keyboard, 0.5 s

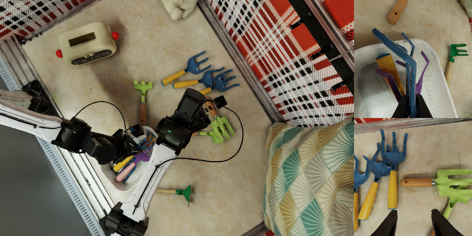R 89 771 78, 46 83 30, 46 6 -89, 44. L -139 803 -63, 67 71 -20, 28 -50 -82, 8. Camera 892, 0 100 6, 100 0 0

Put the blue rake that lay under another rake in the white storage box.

L> f12 s1 x8
